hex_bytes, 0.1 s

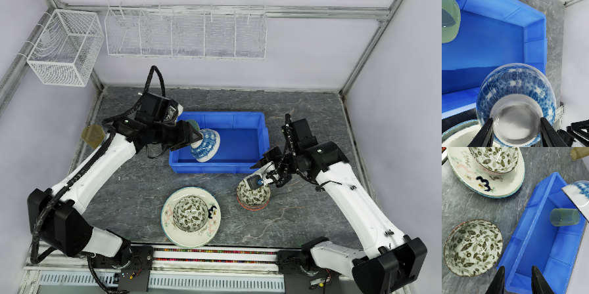R 111 706 325, -61 78 16, -42 -49 76, 28. L -84 696 432, 63 72 30, 76 -65 -4, 46. Camera 930, 1 86 50, 100 -1 0

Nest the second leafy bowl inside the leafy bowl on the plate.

7D879683287678E842B1C83B7E381A8C384E856FEE
